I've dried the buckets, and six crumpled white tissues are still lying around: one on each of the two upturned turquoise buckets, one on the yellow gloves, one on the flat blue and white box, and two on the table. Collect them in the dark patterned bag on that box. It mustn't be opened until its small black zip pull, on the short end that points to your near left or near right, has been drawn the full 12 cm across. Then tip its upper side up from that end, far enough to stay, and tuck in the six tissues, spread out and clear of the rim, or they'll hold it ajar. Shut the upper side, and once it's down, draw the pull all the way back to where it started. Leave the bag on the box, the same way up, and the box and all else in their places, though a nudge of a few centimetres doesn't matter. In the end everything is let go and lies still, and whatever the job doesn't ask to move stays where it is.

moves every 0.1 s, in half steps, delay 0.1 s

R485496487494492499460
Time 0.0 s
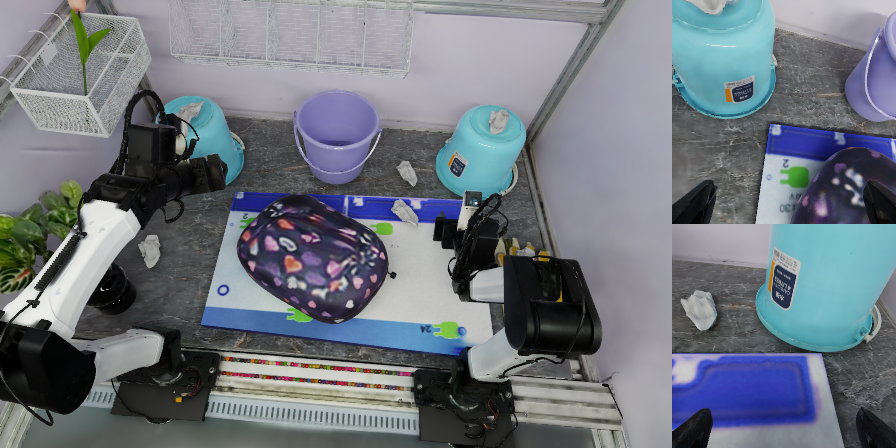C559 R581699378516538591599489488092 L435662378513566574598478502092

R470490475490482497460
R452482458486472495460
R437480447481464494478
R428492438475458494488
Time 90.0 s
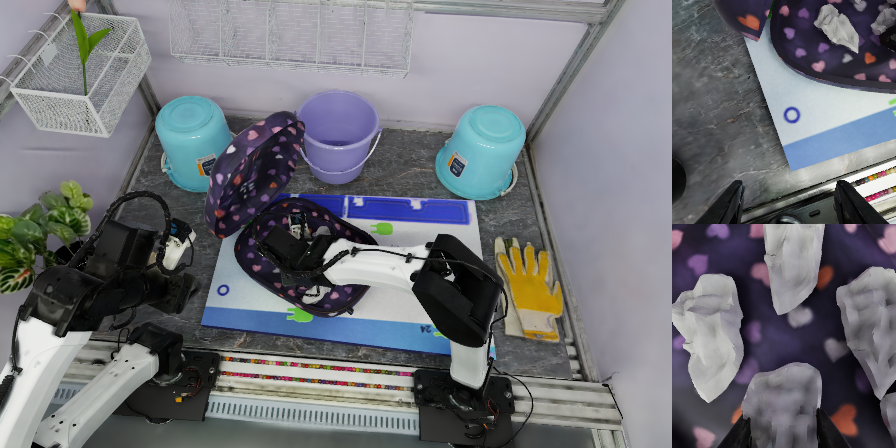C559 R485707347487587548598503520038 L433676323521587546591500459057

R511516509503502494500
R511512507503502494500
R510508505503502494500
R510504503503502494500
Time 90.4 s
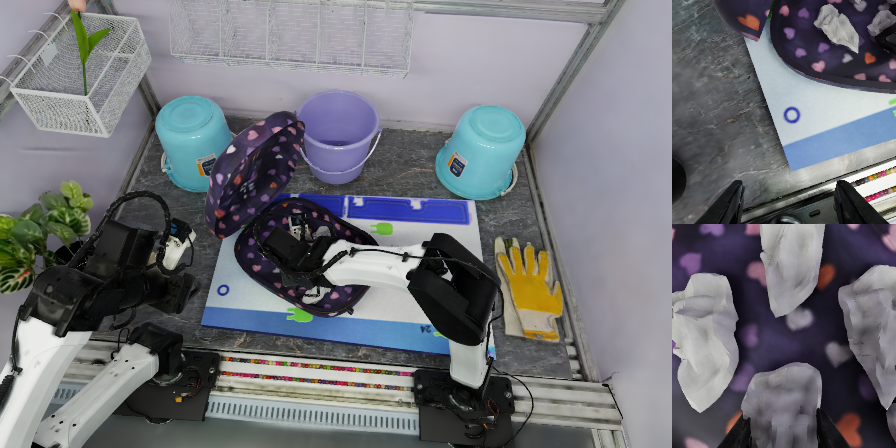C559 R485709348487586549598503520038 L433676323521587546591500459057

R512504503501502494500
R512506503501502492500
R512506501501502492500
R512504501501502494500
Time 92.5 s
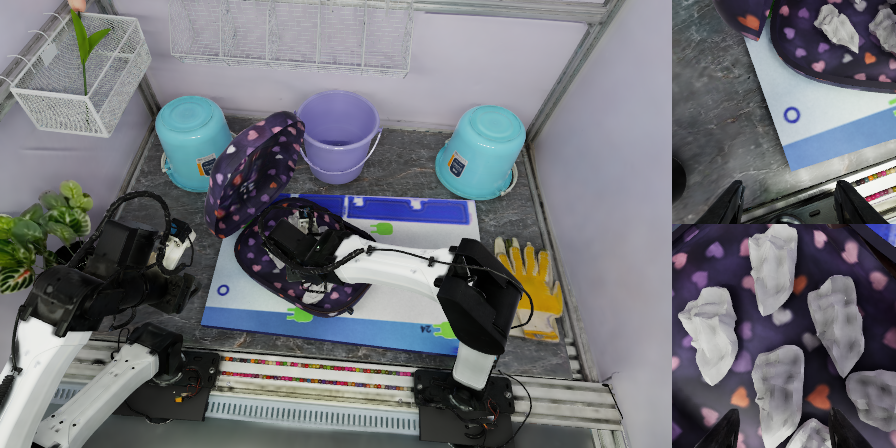C559 R488697346486585550599508515057 L433676323521587546591500459057

R483390510491518555500
R479390510491516557500
R479384510493516559500
R477380510493514561500
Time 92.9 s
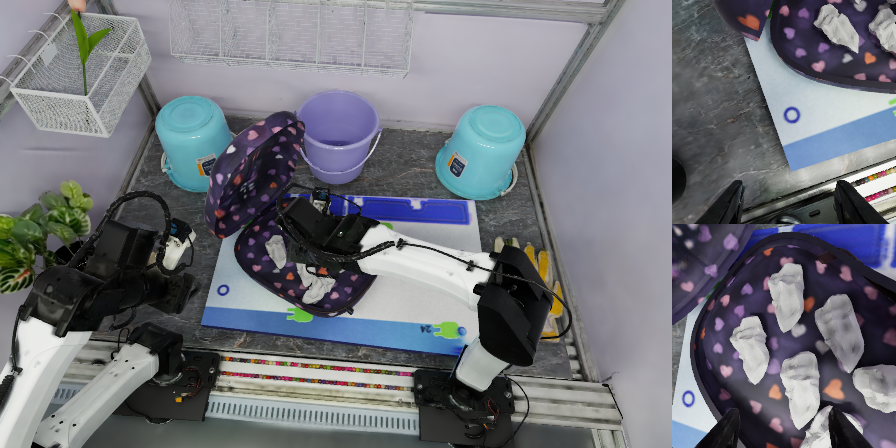C559 R488684348472582550595530504057 L433676323521587546591500459057

R475376512493514563500
R473372514496514565500
R473370514496512565500
R471364517498512566500
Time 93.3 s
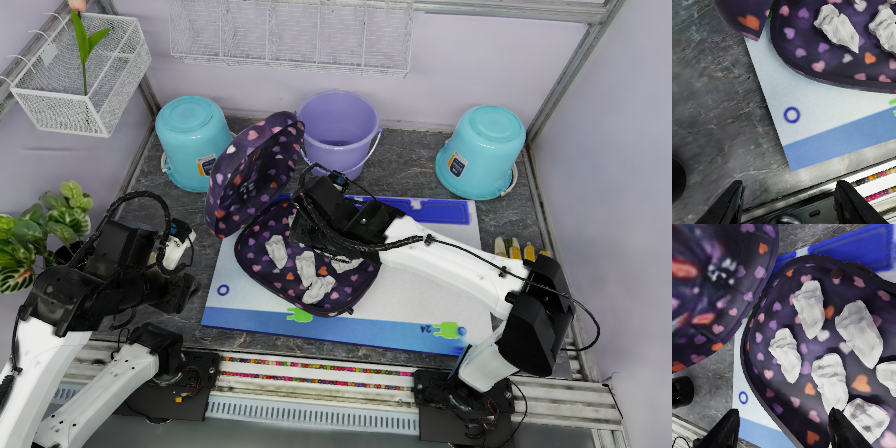C559 R488672350459576550586551494057 L433676323521587546591500459057

R471360517498512566500
R472358519498512568500
R474356518498510568500
R472356521498510568500
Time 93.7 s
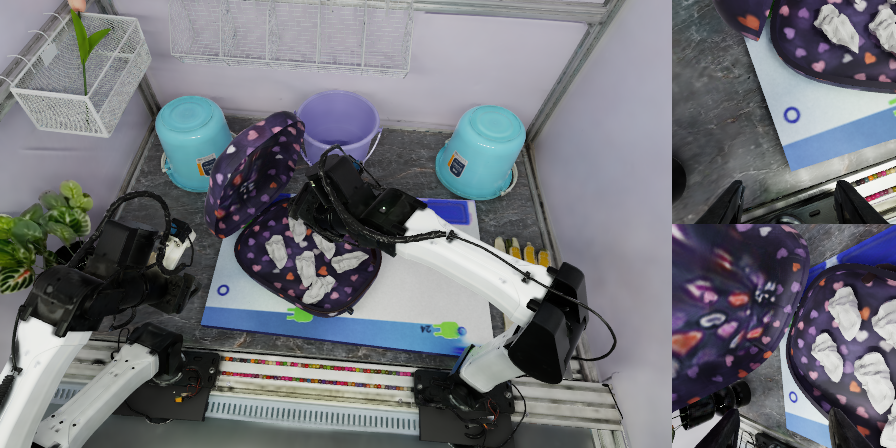C559 R486659353446567552570569484057 L433676323521587546591500459057

R472354521500510568500
R464354525498510568500
R459356532498510566500
R466382523501506552500
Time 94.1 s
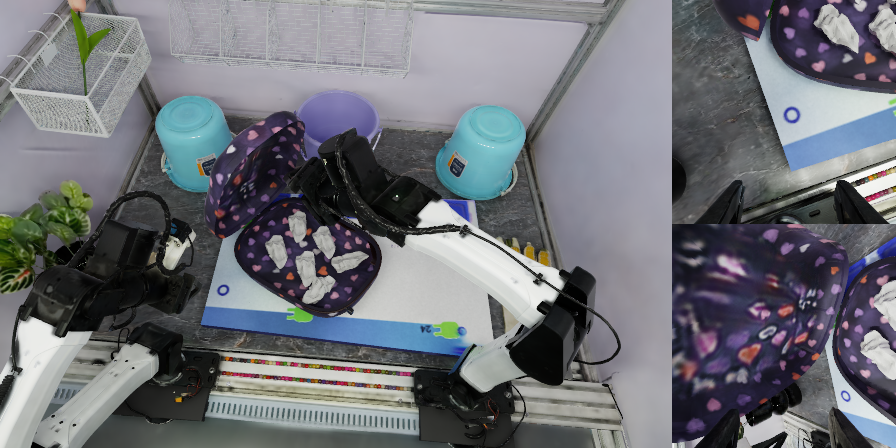C559 R484645357436554555549584475057 L433676323521587546591500459057

R471420515503500536500
R478456504502496522500
R482466502501494516500
R484466503505494514500
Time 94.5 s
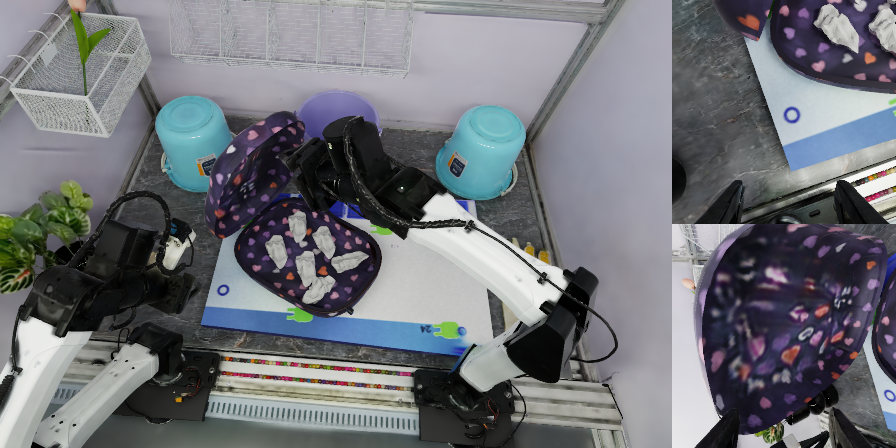C559 R482637360432546557536589472057 L433676323521587546591500459057

R486464503505496514500
R488464503507496511500
R490472501505498510500
R494484501505498506500
